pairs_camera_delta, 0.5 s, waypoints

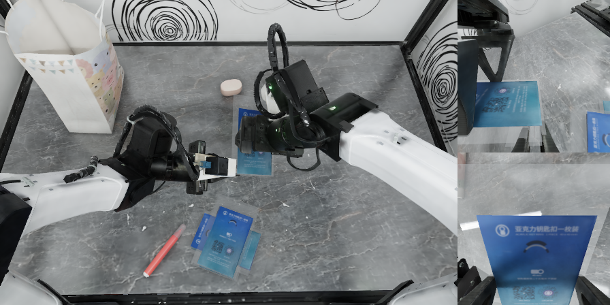R 59 -22 658, -40 10 91, 91 7 40, 79. L 9 37 656, 92 9 39, -5 99 -11, 10. Camera 721, 1 -47 -88

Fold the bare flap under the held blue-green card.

R: position x=+0 y=+0 z=+0 grip=-14 | L: position x=-17 y=-2 z=-5 rotation rx=+0.3 ry=-2.5 rz=-4.6 grip=-10
